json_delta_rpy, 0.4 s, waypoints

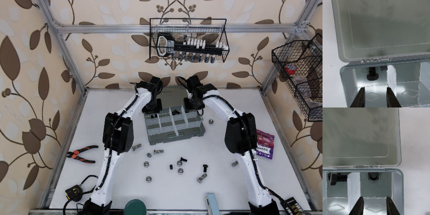R 539 -87 71, 39 11 -91, 18 -98 -4, 29. L 503 117 72, 23 -2 -97, 13 -99 5, 28. Camera -132 54 889, 63 2 -77, 1 -100 -1

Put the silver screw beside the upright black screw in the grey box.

{"right": {"position": {"x": -119.2, "y": -81.2, "z": 60.0}, "rotation": {"roll": 0.1, "pitch": 4.7, "yaw": -26.5}, "grip": 0.30}, "left": {"position": {"x": -89.5, "y": -50.9, "z": 40.0}, "rotation": {"roll": 3.6, "pitch": 3.6, "yaw": -37.1}}}
